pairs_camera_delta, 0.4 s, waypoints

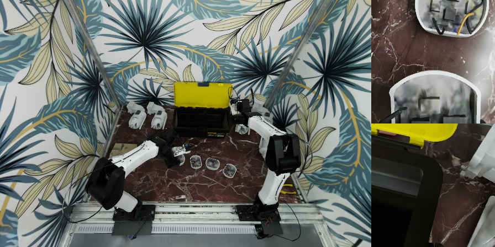R 289 -29 986, -11 -1 99, 98 -15 11, 0. L -56 202 855, 32 50 80, 31 75 -59, 62. Camera 884, 0 -62 -79

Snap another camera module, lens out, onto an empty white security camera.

R: position x=-12 y=-4 z=+7 rotation rx=+0.3 ry=-1.5 rz=-0.8 | L: position x=+0 y=+1 z=+0 rotation rx=+0.0 ry=+0.2 rz=+0.1 grip=-11
